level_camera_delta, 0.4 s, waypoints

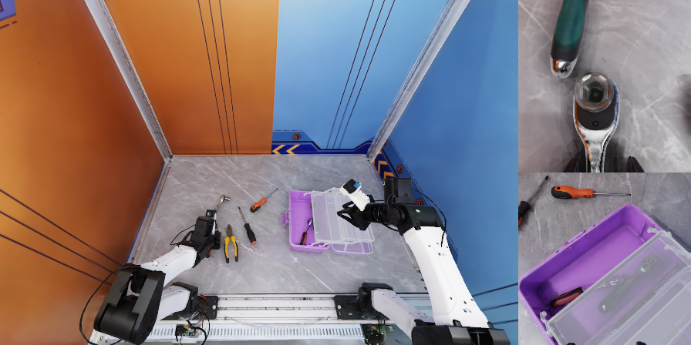R 286 634 374, -51 71 49, 70 1 72, 35. L -200 863 389, 3 81 59, 100 1 -7, 28. Camera 880, 0 76 65, 100 0 0

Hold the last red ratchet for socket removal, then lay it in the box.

R500500500500500500501 L497507501500497500472
